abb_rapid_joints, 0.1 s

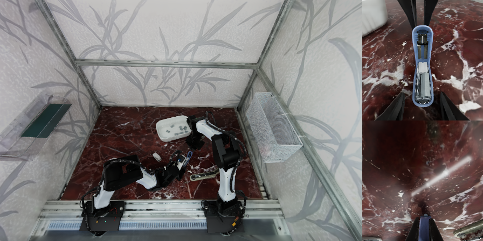R joints 20 115 84 -63 -7 59, 325 -162 50, -12 8 -99, -63 -78 1, 11. L joints -68 120 44 44 -27 -14, 237 -96 12, 69 -54 -48, -62 -79 0, 48. Camera -130 -64 901, 63 -2 -78, -1 -100 3
T_ROB_R: MoveAbsJ [20.0,115.5,84.0,-63.4,-6.7,58.7], vmax, fine, tool0;
T_ROB_R: g_MoveTo 11.3;
T_ROB_L: MoveAbsJ [-67.8,120.1,44.1,44.1,-26.9,-14.5], vmax, fine, tool0;
T_ROB_L: g_MoveTo 48.1;

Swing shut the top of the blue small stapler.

T_ROB_R: MoveAbsJ [19.7,115.5,83.1,-62.9,-6.6,57.9], vmax, fine, tool0;
T_ROB_R: g_MoveTo 10.3;
T_ROB_L: MoveAbsJ [-67.6,120.6,44.1,43.1,-26.4,-14.8], vmax, fine, tool0;
T_ROB_L: g_MoveTo 48.2;
